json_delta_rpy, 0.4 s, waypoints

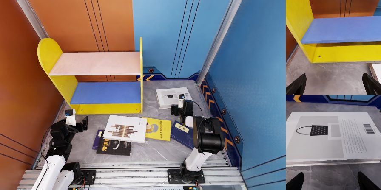R 437 -330 62, 81 4 -58, 6 -100 2, 90. L 290 324 164, 94 1 -34, 0 -100 -3, 95. Camera -128 -65 873, 64 0 -77, -1 -100 0

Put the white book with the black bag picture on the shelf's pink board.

{"right": {"position": {"x": 1.5, "y": 4.4, "z": -33.8}, "rotation": {"roll": 0.9, "pitch": 0.9, "yaw": 2.6}, "grip": 0.94}, "left": {"position": {"x": -22.9, "y": -15.9, "z": -1.3}, "rotation": {"roll": -1.9, "pitch": 5.7, "yaw": -7.8}}}
